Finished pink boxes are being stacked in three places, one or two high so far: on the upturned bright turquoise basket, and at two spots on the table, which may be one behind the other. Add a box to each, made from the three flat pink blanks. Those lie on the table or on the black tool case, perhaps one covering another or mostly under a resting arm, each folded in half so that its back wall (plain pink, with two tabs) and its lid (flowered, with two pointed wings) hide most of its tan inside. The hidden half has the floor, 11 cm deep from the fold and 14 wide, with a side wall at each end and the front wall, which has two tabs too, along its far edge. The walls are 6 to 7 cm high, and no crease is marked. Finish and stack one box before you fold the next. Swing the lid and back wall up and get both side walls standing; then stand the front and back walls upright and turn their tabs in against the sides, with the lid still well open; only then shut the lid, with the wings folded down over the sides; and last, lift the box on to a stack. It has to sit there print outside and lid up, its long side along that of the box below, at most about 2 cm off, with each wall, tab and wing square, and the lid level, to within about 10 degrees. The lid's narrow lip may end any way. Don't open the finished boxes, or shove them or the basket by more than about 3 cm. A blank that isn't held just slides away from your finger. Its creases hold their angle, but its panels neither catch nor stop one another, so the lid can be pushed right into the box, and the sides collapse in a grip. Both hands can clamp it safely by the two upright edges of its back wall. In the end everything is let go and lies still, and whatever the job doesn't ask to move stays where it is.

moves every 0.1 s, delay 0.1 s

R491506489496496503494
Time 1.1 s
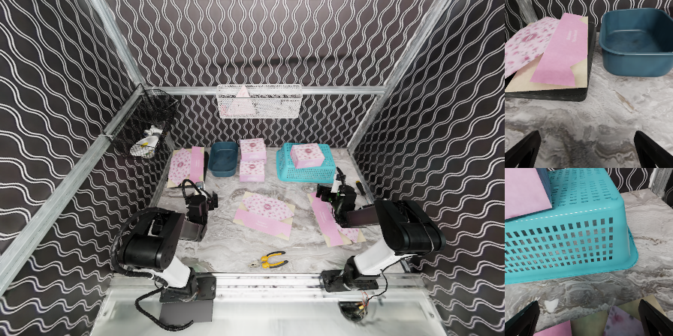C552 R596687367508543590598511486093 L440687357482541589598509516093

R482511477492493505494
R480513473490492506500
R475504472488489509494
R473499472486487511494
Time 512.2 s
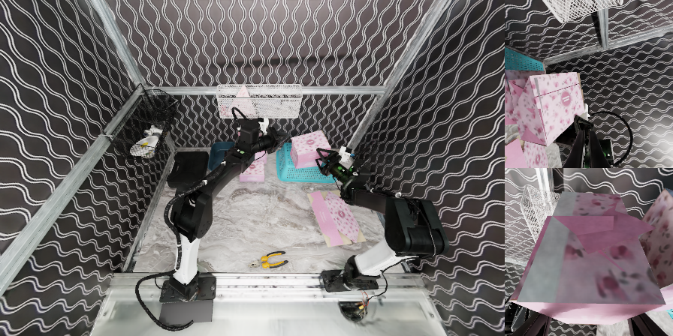C552 R573641383445499584520597514069 L537618384588509546520404480006

R490490490500498505500 L470517478508512518505
R485493484499497506500 L465526475509513521505
R482496480498497507500 L461527474510514521500
R488498484499498505500 L473524480507511516500
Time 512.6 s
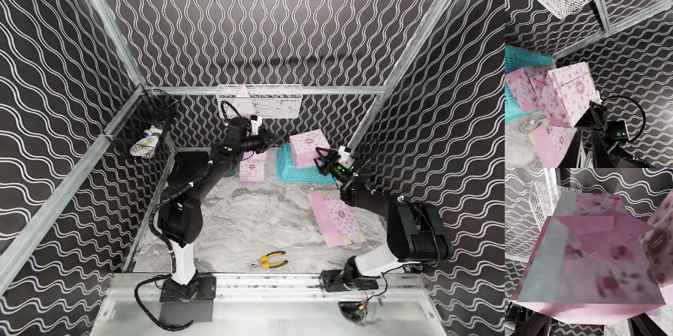C552 R569638380443497582516598514069 L527618379591518539531411467012

R488498484499498506500 L474527479506512517500
R486499482499499506500 L473530477506513518500
R487500483499499505500 L477528479504511515500
R483498480498498505500 L471526478505511515505
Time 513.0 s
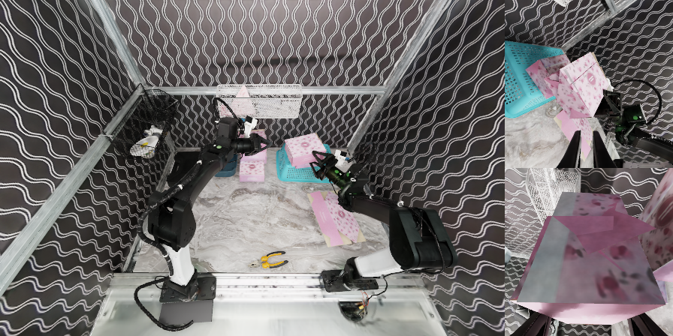C552 R562639373439497579509599511069 L517623373591529531541421454013

R482497479498499505500 L468526475507513517505
R486499483498499504500 L475524478505511514500
R483501480496499504500 L471523477505512515500
R481504480494499504500 L469521475507514516500
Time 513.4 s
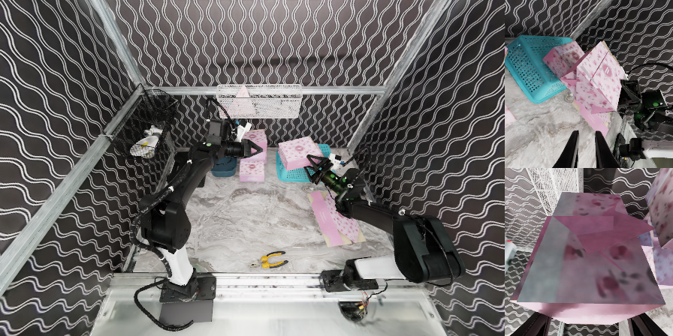C552 R557637368436495577505599510069 L509627370589537527546430445018

R484506483494500503500 L476515478505512513500
R482508481493499502500 L473516478507513514500
R481511480491500501500 L473520475507514515500
R474517474489499499500 L469525474508515517507
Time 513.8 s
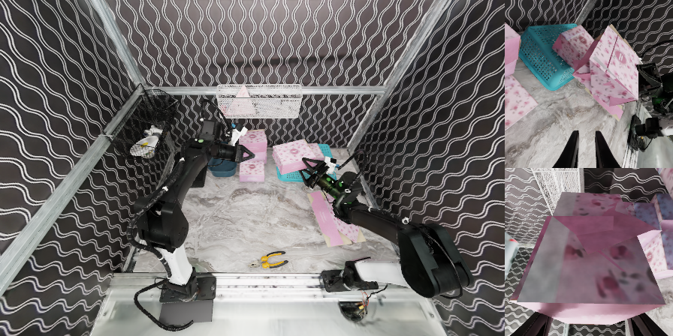C552 R549637362434496575501600507069 L501631365586547522549442435018

R472520472489499498500 L466530475509515519506
R484519484491501498500 L476524480506512515500
R486526486490502497500 L476525480506512516500
R484530485490502496500 L474528478507513517500
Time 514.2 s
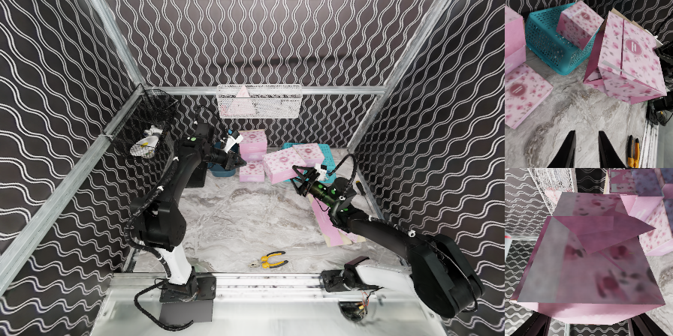C552 R539639353430501571502600500069 L492637361581557518548456424024

R487525486492502497500 L478524482505510514500
R486527486492501497500 L474528480505511515505
R487529487493502497500 L472532477505512517505
R490525490494502497500 L477529479502510514500
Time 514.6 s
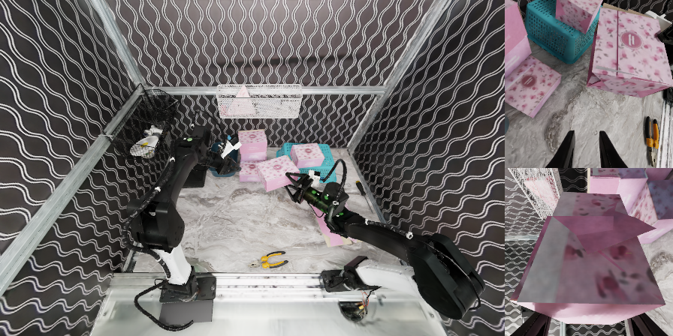C552 R533645348429508570504600492069 L486642358574565517544471415027

R488532489493501497500 L474531478503510515500
R489536492493502496500 L472532477505512517500
R486544491492501496500 L478526479502509514500
R488545491493501496500 L487516484500506509500
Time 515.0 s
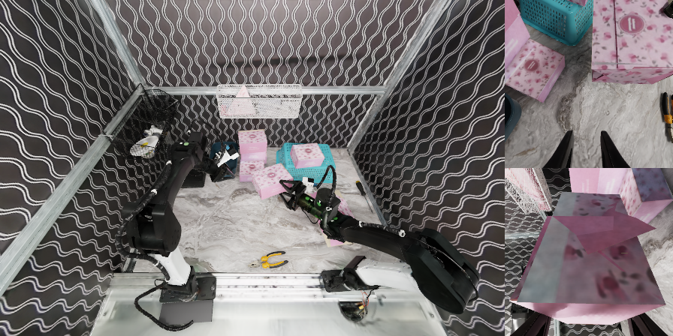C552 R527653344428516567508599485069 L479649354567573516539485409028

R494540497494503498500 L495510488497504505500
R497536500496503499500 L497509489495502503500
R500529502498503500500 L509518495493502504500
R501524503 L520525501491502505500
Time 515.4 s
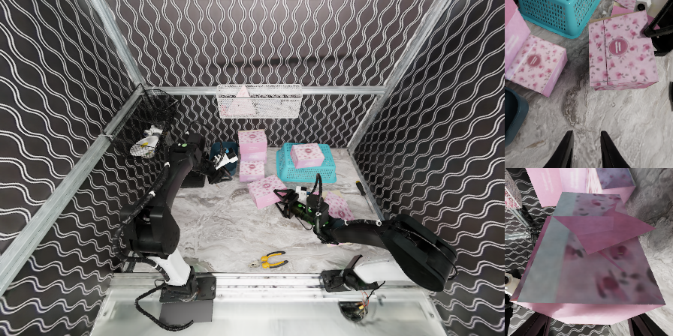C552 R524668341428525565512596476069 L477649354563575518537491407028

R501519502500502501500 L527531507490501505500
R501515502 L533537510488500506500
R501514501 L530540512488498506500
R502514501 L528537511489498506500
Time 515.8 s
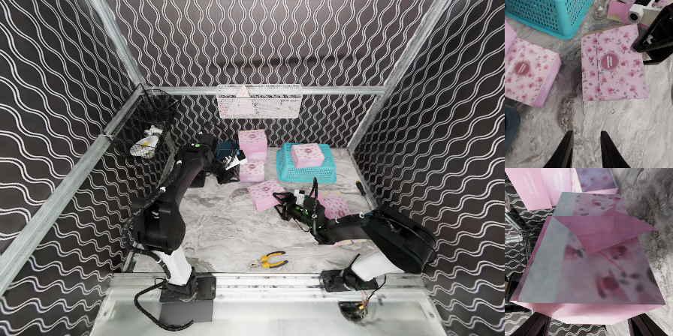C552 R524674342429527565513596474069 L486655355561578513533490406028

R502511500 L518528507491497505500
R503507500 L514525506491497505500
R503505500 L512524503491497505500
R503507499 L513524503491498505500
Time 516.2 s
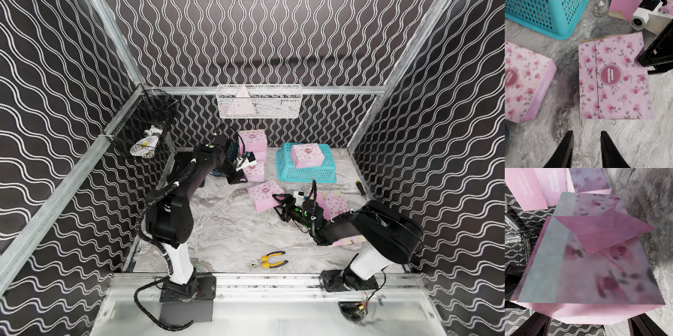C552 R524677342429526565512596475069 L493660358558580511534488407028

R504509499 L513526500491499504500
R504509499 L510525500491499504500
R504507499 L507523500491498504500
R504508499 L506522500492498504500
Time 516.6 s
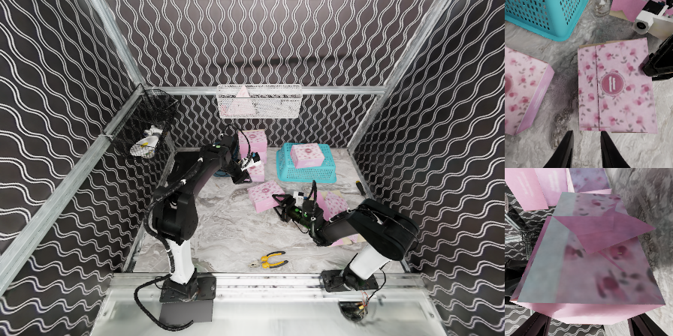C552 R524678342429525565511596475069 L498662359557582509534487407028

R504508499 L506522499492498504500
R504509499 L507522498492499504500
R504508499 L506522498492499504500
R504508498 L503521498492499504500
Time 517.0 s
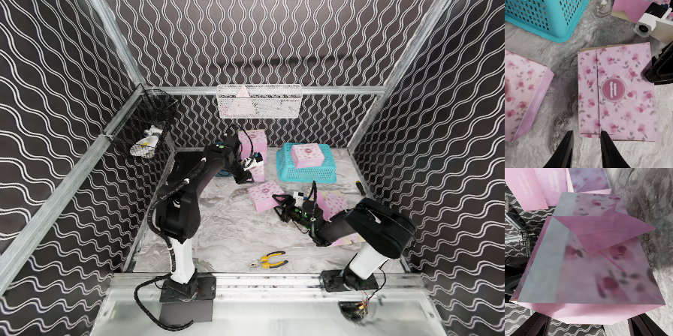C552 R524678342429525565511596476069 L500663359556582509534487407028

R504507498 L500520497492499503500
R504507499 L499518497493499503500
R504507499 L498518497492499503500
R504507499 L498518497492499503500
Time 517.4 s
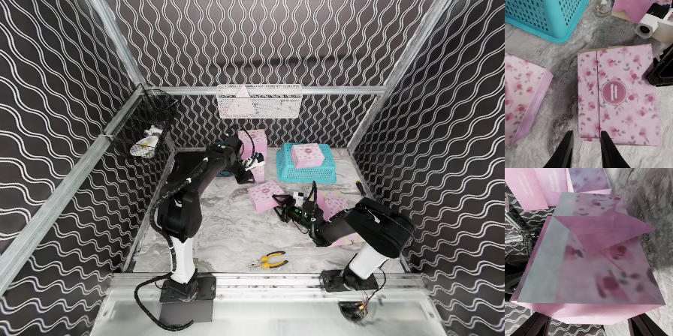C552 R524679342429524566511596476069 L501664360556582509534487407028

R503506499 L498518496492499503500
R502503500 L498517494493499503500
L498511494494499503500
L498505495497499502500
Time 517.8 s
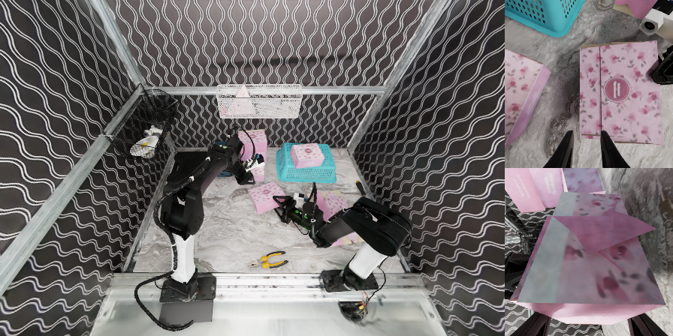C552 R525680342429525566511596475069 L501668360554584506536483408028

L500503497
L500501499
L501501499
hold
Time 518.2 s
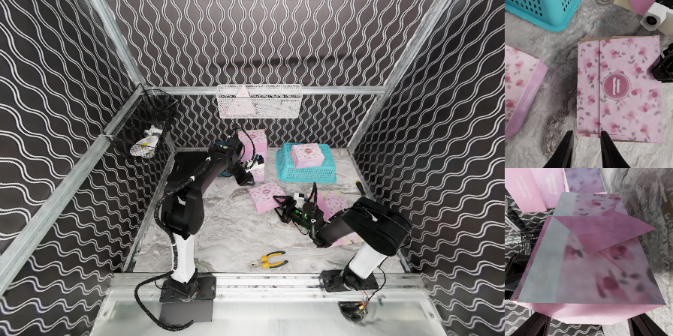C552 R525680342430525566511596475069 L501668359553585504536482409028

hold
R501504499498500499500
R501507498497500498500
R501507498497500498500
R501509498497500497500
R502510498496500497500
R502511497496500496500
R502512497495500496500
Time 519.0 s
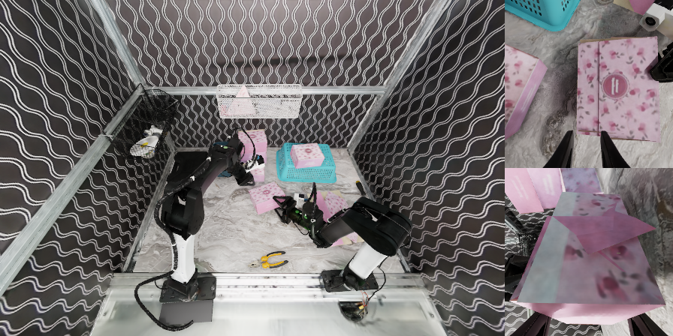C552 R525681342430527566512596474069 L501668359553585504536482409028

R502510498496500497500
R501507498497500498500
R501504499
R501504499
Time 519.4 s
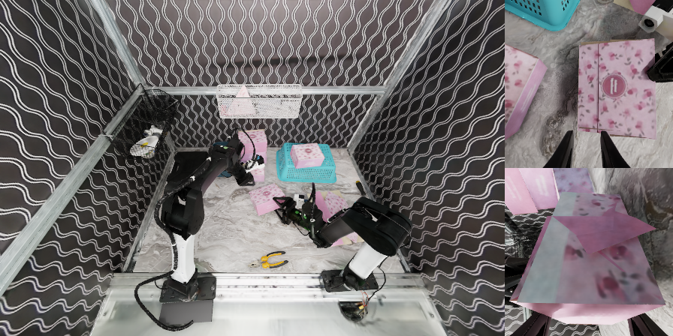C552 R525683341430529566514595472069 L501669359553585504536482409028

R500504499
R500504499
R500503499
hold
hold
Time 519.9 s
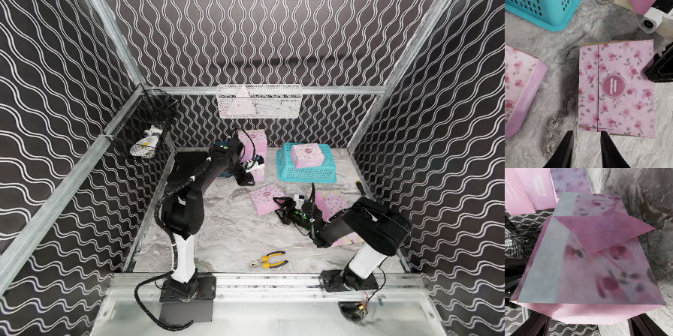C552 R525684341431530565514595471069 L501669359553585504536482409028

hold
hold
hold
hold
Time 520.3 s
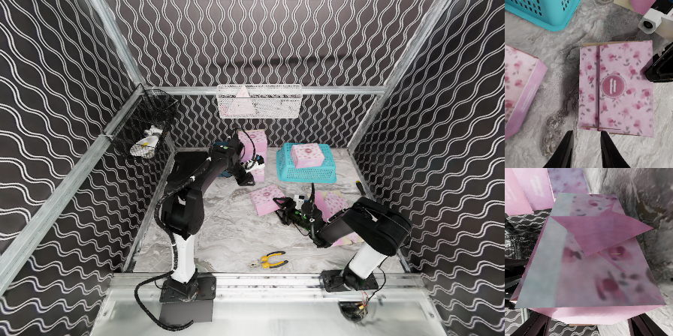C552 R526684341431531565515594470069 L501669359553585504536482409028

hold
R500498500
R500497501
R500497501
R500497501 L507506501500501498500
R499497501 L515513502500501496500
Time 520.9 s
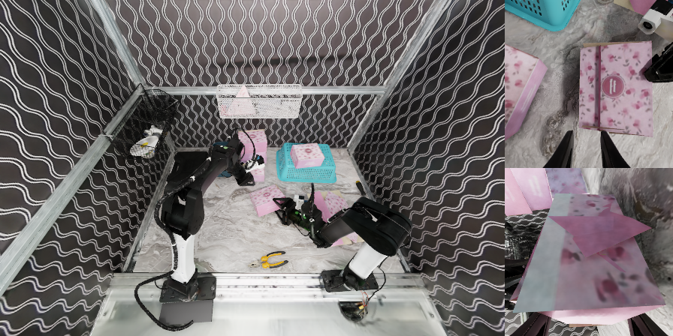C552 R526685341431532565515594470069 L501669359553585504536482409028

R500498501 L519519501499501495500
R500497501 L520521500499501494500
R499498501 L518518500499501494500
R499498501 L512515499499500495500
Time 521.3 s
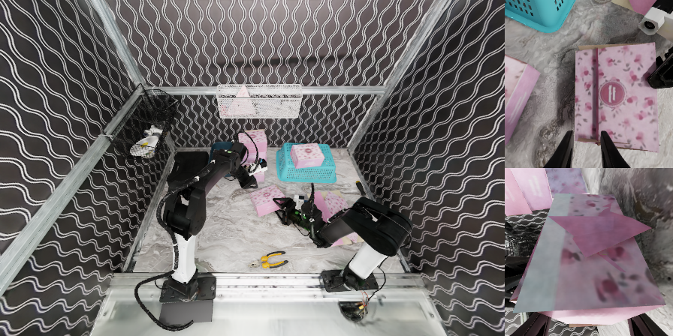C552 R526685341431532565515594470069 L505674358554584504535481408028

R499498501 L508512499500500496500
R499498500 L505509499500500496500
R499498501 L505506499500500496500
R499498501 L507503500501501496500
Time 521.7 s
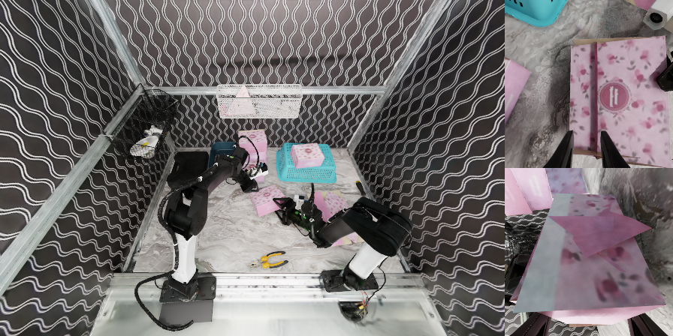C552 R526685341431532565515594470069 L506679357555583503535480409028

R500498501 L507500501501501496500
R499498501 L507501499500501497500
R499498500 L506502498500501497500
R499498500 L505504496499501497500
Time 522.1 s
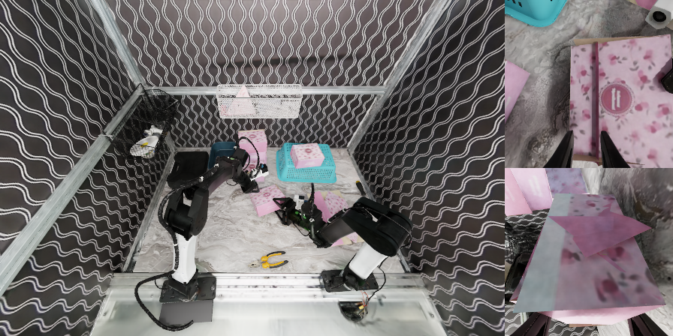C552 R526685341431532565515594470069 L506680357556583504535481408028

R500498500 L504502497499500497500
R500498500 L505499499500500497500
L505496500500500497500
L505495500500501497500
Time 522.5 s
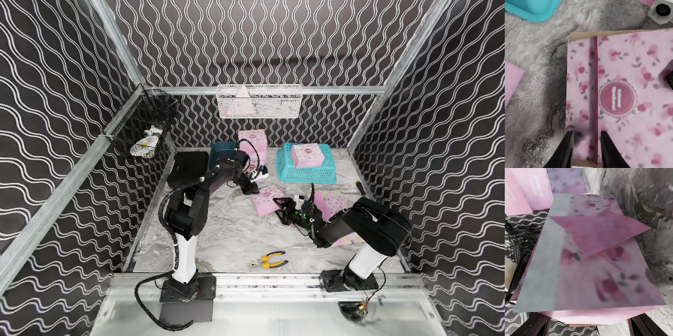C552 R526684341431532565515594470069 L506682356555583503535480409028

L504495500500501497500
L504495500500501497500
L503495500
L503496501
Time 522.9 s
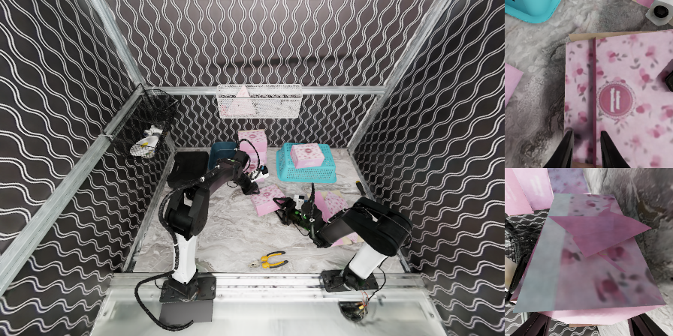C552 R526684341431531565515594470069 L507682355556583503535479409028

L502497501
L501497502
L501498502
L500498502
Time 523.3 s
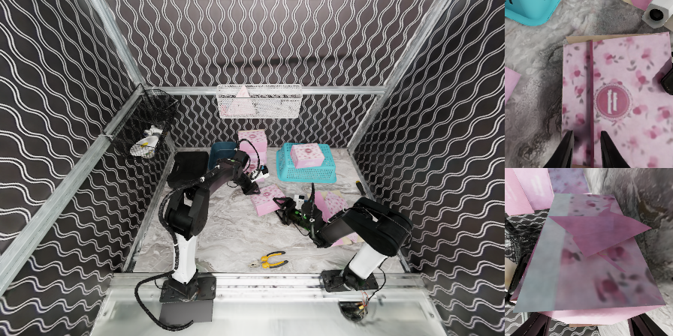C552 R526684341431531565515594470069 L507682355558582502534478409028

L500498502
L500498502
L500498502
L500498502
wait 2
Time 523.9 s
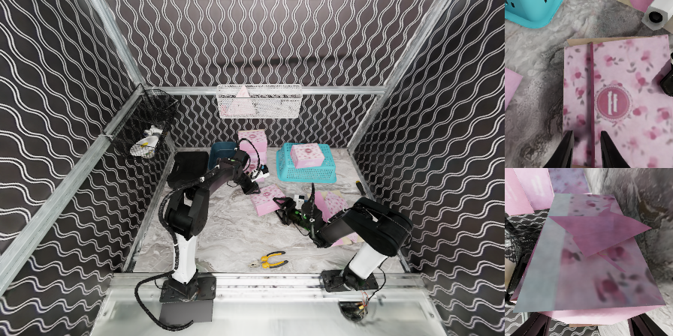C552 R526684341431531565515594470069 L508681356558582503534479408028

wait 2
L500503500
L501504500
L502506499
L502509498
L502511497
L502514494
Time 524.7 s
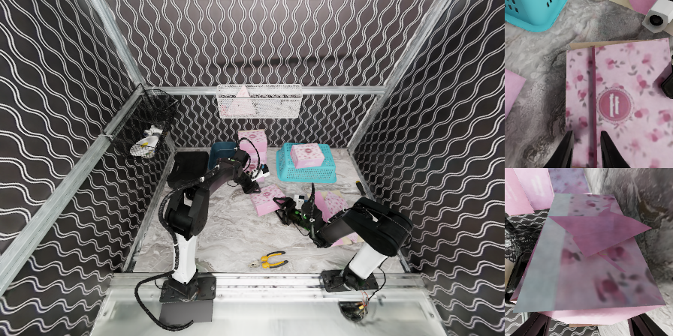C552 R526684341431531565515594470069 L508681357559581504534480408028

L501516492
L501518490
L500514492
L500512493
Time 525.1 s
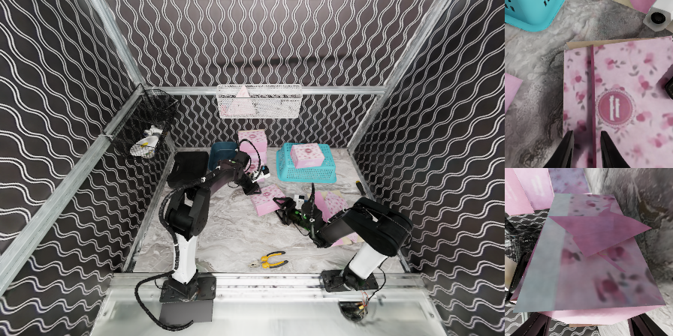C552 R526684341431531565515594470069 L509683356559581504533480408028

L499509495
L499509495
L499509494
L499509494
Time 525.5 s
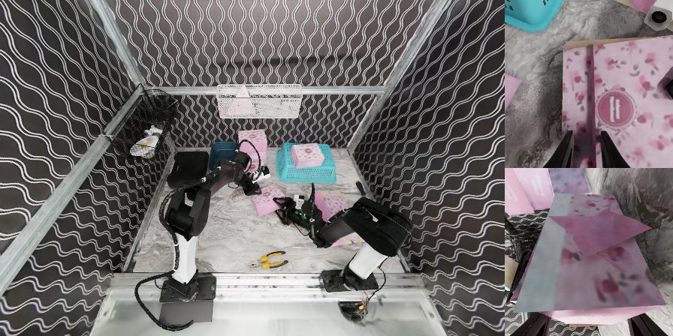C552 R526684341431531565515594470069 L509683356559581504533480408028

L499508494
L499506497
L499503499
L499502500
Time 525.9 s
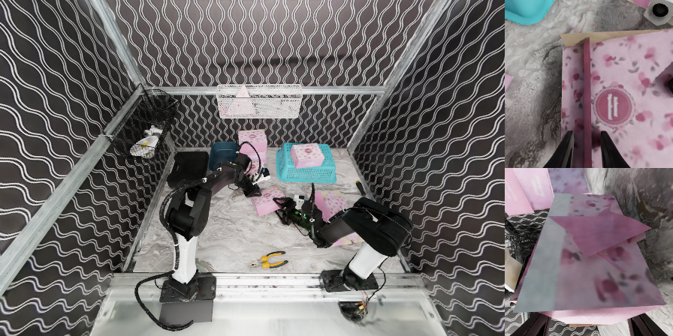C552 R526684341431531565515594470069 L509685354558581503534479408028

L499502500
L499502500
hold
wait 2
L498502505502499501500
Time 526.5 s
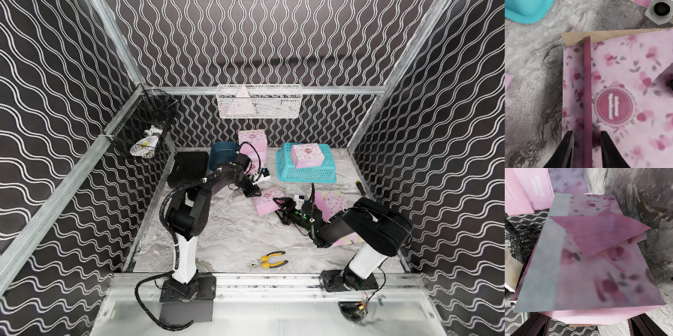C552 R526684341431531565515594470069 L509685354558581503534479408028

L496502509504499502500
L495502511505498503500
L495502513506498504500
L494502513506498504500
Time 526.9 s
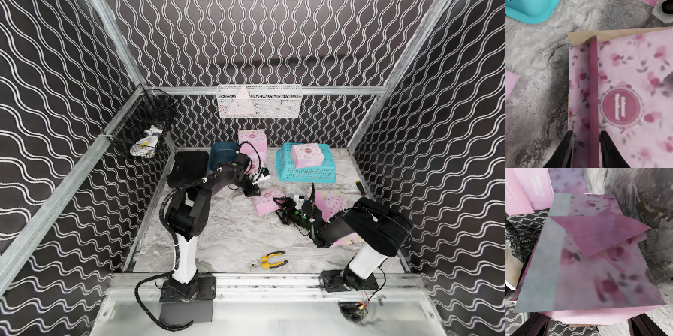C552 R526684341431531565515594470069 L508686356556582506535482408028

L494502514506498504500
L495501511505498503500
L495501512505498503500
L495501512505498503500
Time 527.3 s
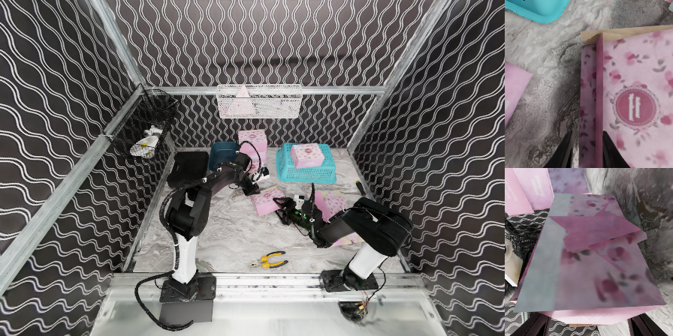C552 R526684341431531565515594470069 L507686359553584511537488408028

L496500511505498503500
L496500511505498503500
L496500511506498503500
L497500509505498502500
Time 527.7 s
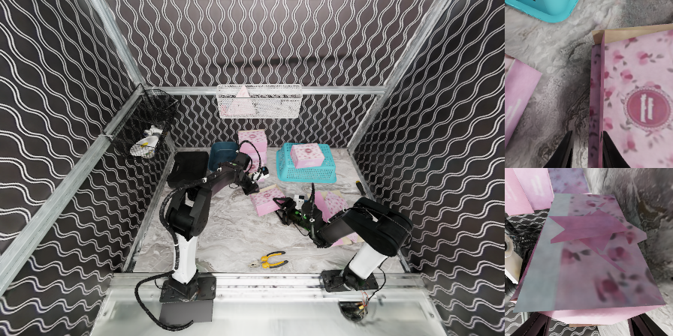C552 R526684341431531565515594470069 L506686361550585515539493408028

L498499506503499501500
L499498505
L500497504
L500497504
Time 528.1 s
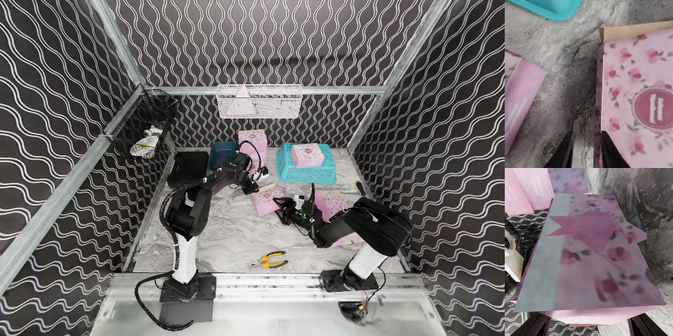C552 R526684341431531565515594470069 L506687362549585517540495409028

L500497504
L500497504
L500497503
L500497503
L501497503
L501497503
L501497502
L501497502
L500499501
L500499501
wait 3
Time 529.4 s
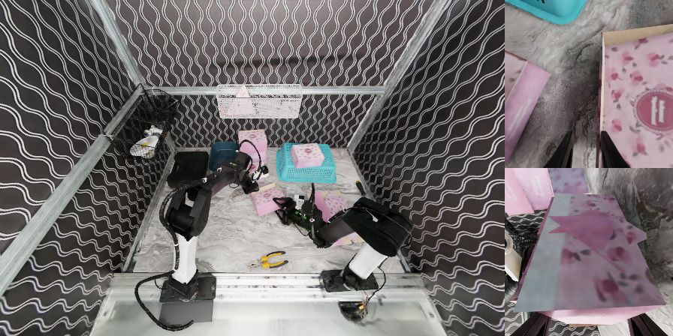C552 R526684341431531565515594470069 L506686363550585518540496409028

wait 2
L501500496499501500500
L503500493497501499500
L504500490496501498500
L504500488495502497500
L505500488493502495500
L506500489491503494500
L507500491490503493500
